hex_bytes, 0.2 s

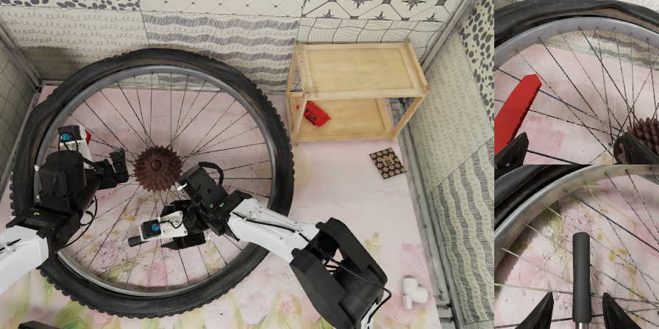R -158 792 245, -74 67 -9, -31 -21 93, 50. L -302 708 394, 0 49 87, 98 -18 11, 93. Camera 881, 3 88 47, 100 -4 0

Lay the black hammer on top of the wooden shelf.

80080380780080080075A800800800800800800000
